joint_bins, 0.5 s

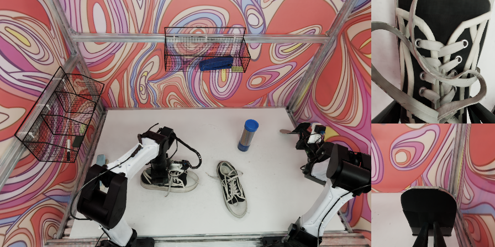R joints -31 117 43 72 -29 0, 458 -481 135, 100 -2 -3, -2 -100 -2, 6. L joints -25 94 69 -66 -1 62, 257 188 100, 0 1 -100, -100 -6 0, 81. Camera -132 95 884, 65 -2 -76, -2 -100 0

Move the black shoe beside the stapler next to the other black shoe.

122 146 115 151 123 123 0 122 134 135 127 129 235 109
